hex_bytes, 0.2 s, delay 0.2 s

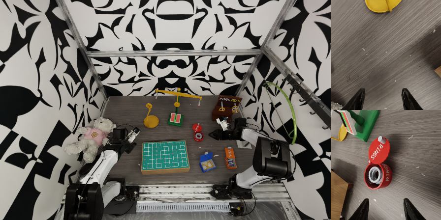R 313 826 448, -65 67 37, 76 57 30, 46. L -220 820 395, 10 82 57, 79 28 -55, 49. Camera 903, 0 78 62, 100 0 0

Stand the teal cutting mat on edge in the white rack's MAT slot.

7B87738359557258938647DC8A277973475796681F
